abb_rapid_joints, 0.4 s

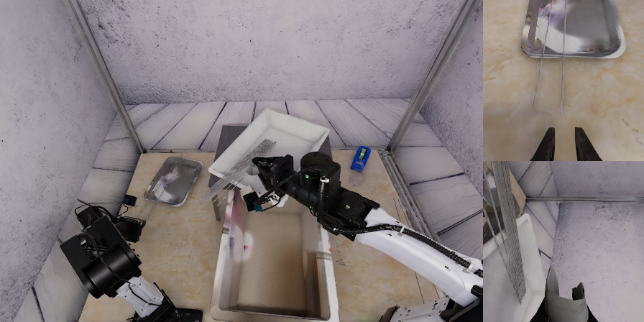R joints 52 82 77 -4 0 -90, 295 60 384, 64 75 -16, 10 12 99, 21. L joints 50 91 39 -11 38 49, 287 481 52, 71 -14 -69, -17 -99 2, 19. Camera -150 43 883, 67 9 -74, 9 -100 -4
T_ROB_R: MoveAbsJ [52.1,82.3,77.1,-4.5,0.4,-89.8], vmax, fine, tool0;
T_ROB_R: g_MoveTo 20.8;
T_ROB_L: MoveAbsJ [49.6,91.1,39.5,-10.7,38.4,48.6], vmax, fine, tool0;
T_ROB_L: g_MoveTo 18.7;

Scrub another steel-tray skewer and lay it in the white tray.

T_ROB_R: g_MoveTo 18.0;
T_ROB_L: MoveAbsJ [50.4,94.3,41.1,-9.3,42.1,50.8], vmax, fine, tool0;
T_ROB_L: g_MoveTo 19.5;
